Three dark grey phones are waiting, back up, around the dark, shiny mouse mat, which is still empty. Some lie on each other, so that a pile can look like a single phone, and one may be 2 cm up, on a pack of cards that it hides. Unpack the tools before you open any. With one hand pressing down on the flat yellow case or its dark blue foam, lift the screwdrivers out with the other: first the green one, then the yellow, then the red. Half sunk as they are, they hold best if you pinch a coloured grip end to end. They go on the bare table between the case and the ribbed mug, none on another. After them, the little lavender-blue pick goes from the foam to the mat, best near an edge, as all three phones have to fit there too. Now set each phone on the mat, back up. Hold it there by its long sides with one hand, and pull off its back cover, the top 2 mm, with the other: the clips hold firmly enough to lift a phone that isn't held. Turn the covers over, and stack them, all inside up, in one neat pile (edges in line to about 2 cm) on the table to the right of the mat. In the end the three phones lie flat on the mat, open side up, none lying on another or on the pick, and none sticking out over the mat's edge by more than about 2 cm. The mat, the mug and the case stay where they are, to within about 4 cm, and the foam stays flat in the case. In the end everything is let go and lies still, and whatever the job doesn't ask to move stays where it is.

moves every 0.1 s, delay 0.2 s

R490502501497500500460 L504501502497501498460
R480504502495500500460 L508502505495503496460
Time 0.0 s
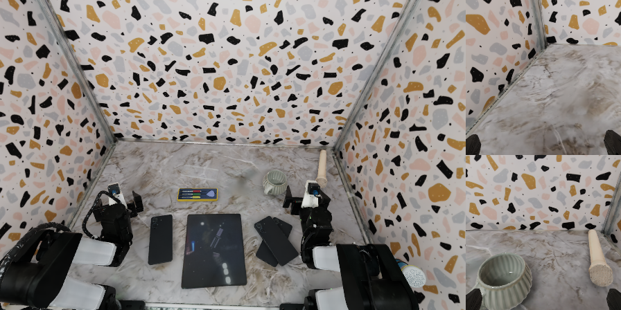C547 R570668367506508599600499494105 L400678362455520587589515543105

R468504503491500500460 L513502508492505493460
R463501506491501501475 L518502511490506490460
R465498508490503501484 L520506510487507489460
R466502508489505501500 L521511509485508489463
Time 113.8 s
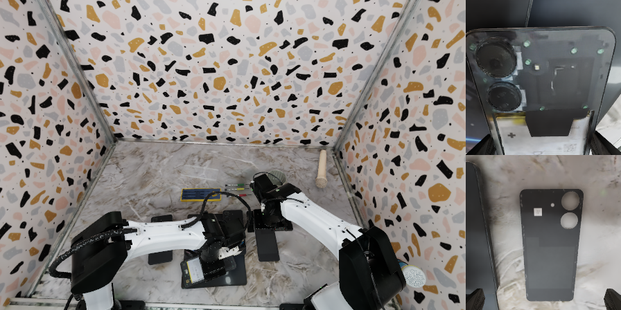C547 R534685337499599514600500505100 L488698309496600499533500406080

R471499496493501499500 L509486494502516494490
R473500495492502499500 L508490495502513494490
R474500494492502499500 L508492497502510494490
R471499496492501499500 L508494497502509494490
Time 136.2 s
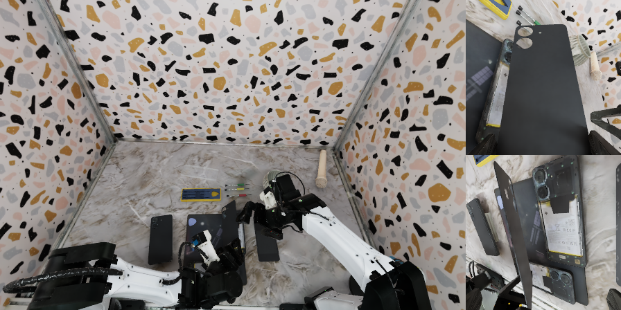C547 R520673331440578515577562485105 L503682320534539586565424509078

R497467494508504532500 L514465486497505464490
R498466494509504532500 L515464485497505464490
R498465494509504531500 L514463486498505464490
R499464494509504531500 L513461486498505463490
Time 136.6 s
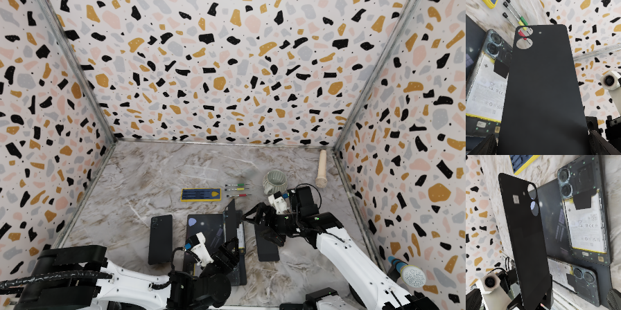C547 R522669329423559524556581481105 L504676318543529585543410509078

R492467496509503528500 L511460487498504463490
R486471497509502525500 L510458487498504463490
R478475500509501519500 L509458487498504463490
R476477502509500514500 L508461487499504466490
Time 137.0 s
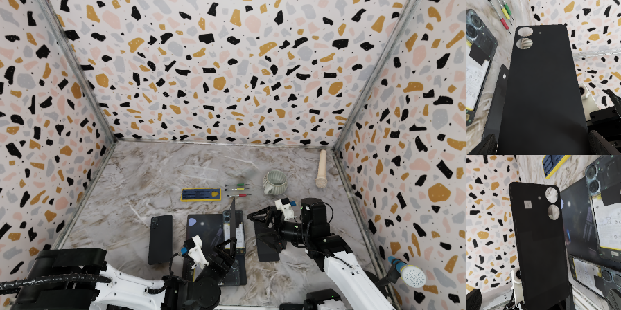C547 R522665327413537533532593480105 L505670316550517585518402509078

R479478505510501510500 L507467488499504471490
R485482508509503507500 L508477490499504479490
R488486507508503505500 L508485492499505486490
R491487506508503504500 L508490492499505490490
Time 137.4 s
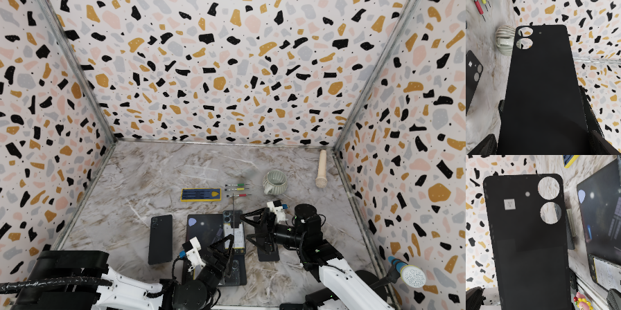C547 R515664326409527531522596481105 L505662314552504585493401509078

R492488506508503503500 L508493492499506493490
R495489505507503503500 L508495492499506494490
R494490504507502503500 L508496492499506495490
R494490504507502503500 L508496493499505495490
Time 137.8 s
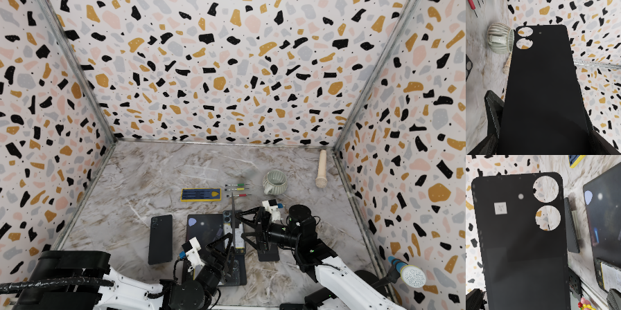C547 R511663327409525532520596482105 L505660314552501586487401509078

R494490503507502503500 L507497494500505497490
R497490502507502502500 L506499496500504498490
R499490502507501502500 L507499495500504500490
R500490501506501502500 L507499495500504501490
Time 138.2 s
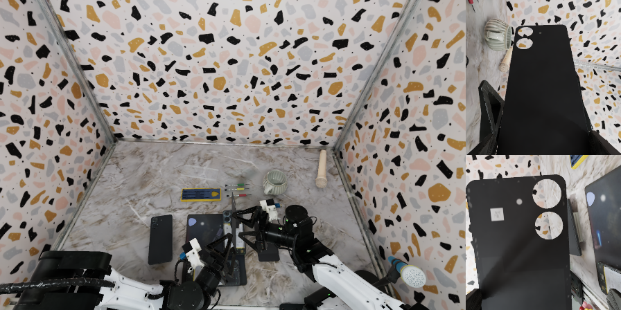C547 R509663328409525534520596482105 L505659313552499585482402510078

R500490501506500502500 L507499495501504501490
R500490501506500502500 L507499496501504501490
R500490500506500502500 L507499496501504501490
R500491500505500502500 L507499496501504501490
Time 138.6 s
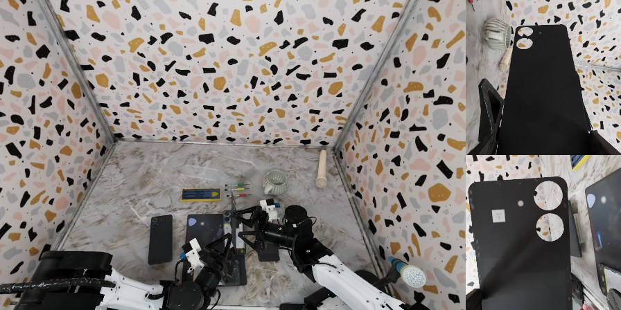C547 R509663328409525534520596483105 L505659313552499585481402510078

R499492499504500502500 L506500496501504501490
R498493499504499502500 L505500497500503502490
R498494499503499501500 L504501497500502502490
R498495499 L503501498
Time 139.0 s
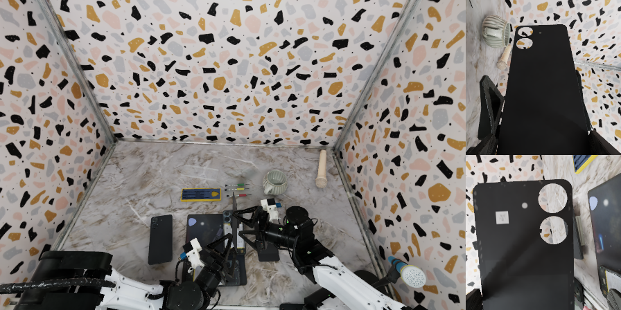C547 R509663328410523536519597485105 L505659313553498585481402510078

L491500508500494500490
L487500512500491499490
R501502501 L487500512500491499490
R501502501 L487500512499491499490
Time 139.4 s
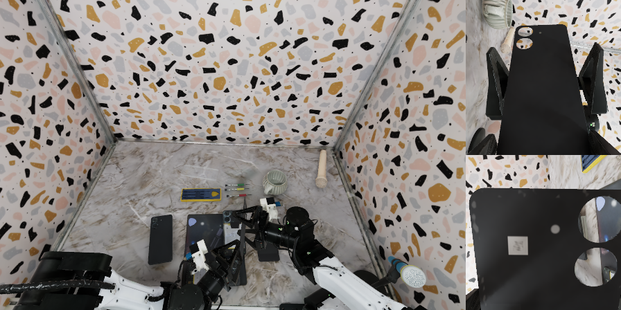C547 R508661328409521536518598488105 L510659309563500578485402512078

R501502501 L488500510499492499490
L491500507499494499490
L494500504500496499490
L496500502
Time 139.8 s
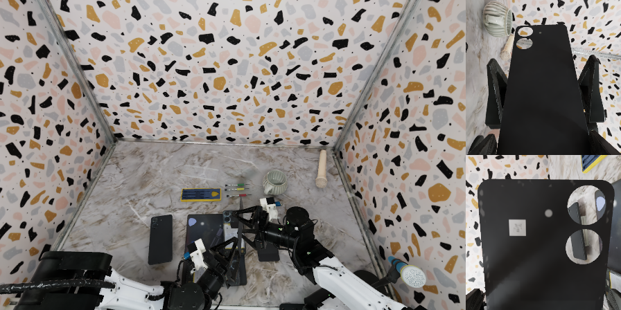C547 R508661328409521536518598489105 L508659311558500581484402511078

L498500501
hold
hold
hold
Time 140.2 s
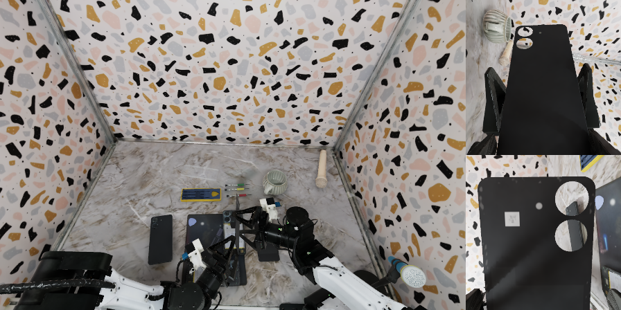C547 R508661327409521535518598488105 L507659312556499583483402510078

hold
R500498501
hold
hold
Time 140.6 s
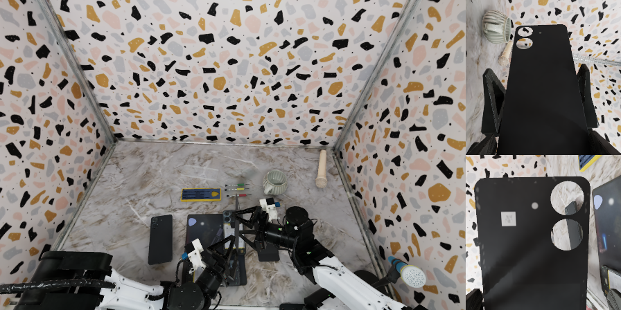C547 R508661327409522535518597487105 L507659312556499583482402510078

R499496501501499500500
R499493502
R499494502
R500497501
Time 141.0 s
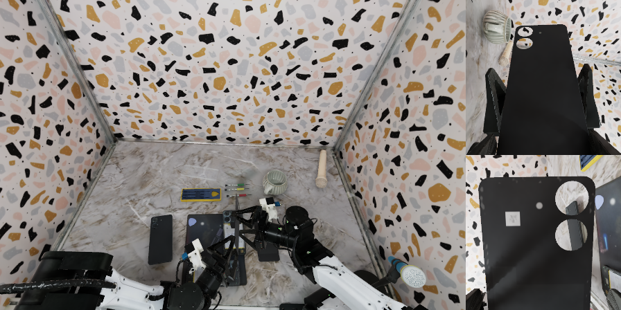C547 R508661328409522535518598488105 L507659312556499583483402510078

hold
R501502500
hold
hold
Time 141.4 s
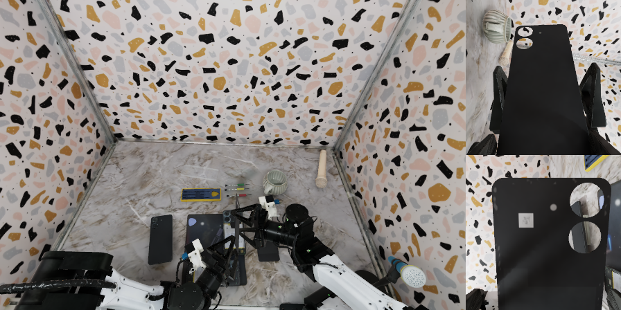C547 R508659328408521534518598489105 L507659312556499583483402510078

R501501500500500500466
R501501500500500500466
R500501500500500500482
R500498499501499501492
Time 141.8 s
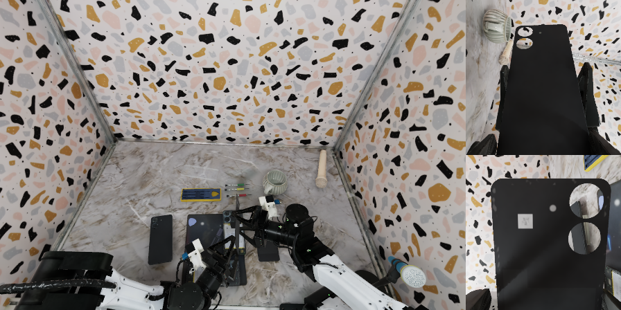C547 R508660328409522534519598488084 L507659312556499583482402510078

R500498500501500501492
R499498499501499501493
R500498499
R500498499
R500498499
R499498500
R499498500
R499498500
R500498499
hold
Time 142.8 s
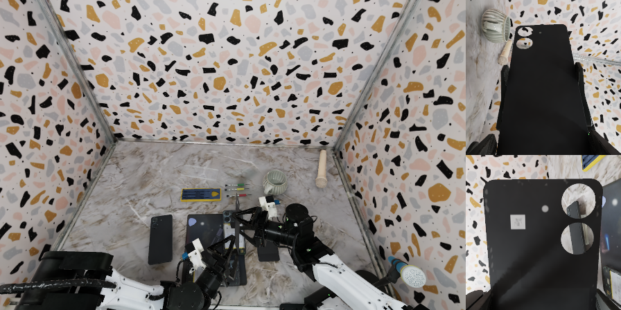C547 R508660328409522534519597488079 L507659312556498583482402510078

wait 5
L500501500500500501517
L500500500500500500517
L500500500500500500513
R500503500 L499497500
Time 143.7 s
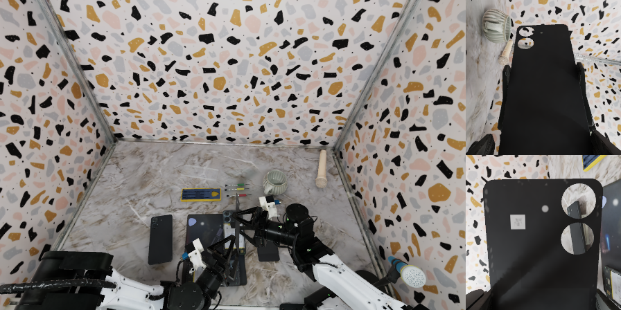C547 R508659328408521534518598489079 L507659312556499583483402510088

R500503500 L499497500
R500503500 L499497500
R500503500 L489499500
R500503500 L479501501
R503507501498501495490 L467505503497502504500
R506510503499501491490 L461506506495504507500
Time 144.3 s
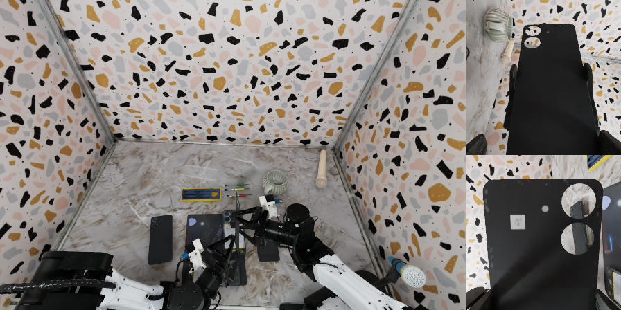C547 R508659328408520533518598491079 L506660312557500582484402511095

R512518505499501483490 L465499510492506509506
R517523508500500477490 L472504510490509513506
R520528507500499472490 L478514508488512520500
R522536505499499469490 L479524505487514524500
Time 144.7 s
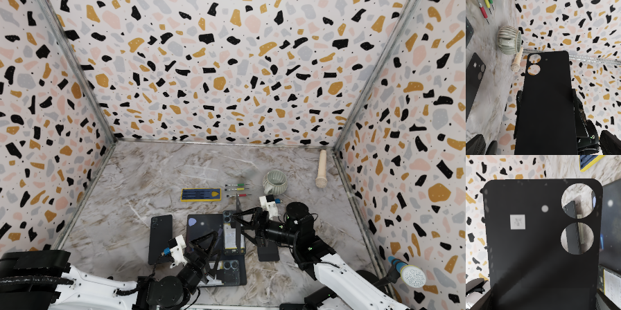C547 R509660328409526533525597492079 L493660315558507581492401514098

R524542503497499467490 L479527504486515526500
R527544502497500466490 L480524503485516525500
R528542502498500466490 L480517502486516524500
R529540502498499465490 L481513500486517523500
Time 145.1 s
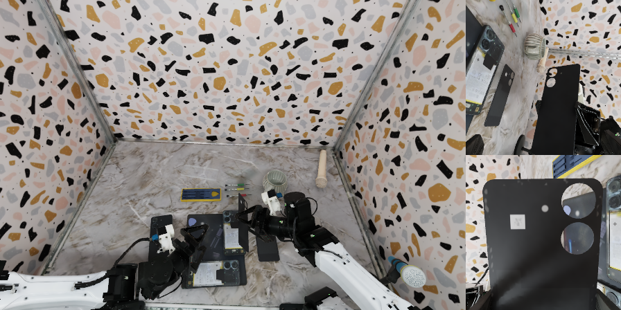C547 R514665331417546532547588496079 L484665319561529574515404525100

R530539502498499465490 L480511499487518522500
R531537501498499465490 L480510499487518522500
R531537500499499465490 L480507498488519521500
R531535499499499465490 L481505498489519520500
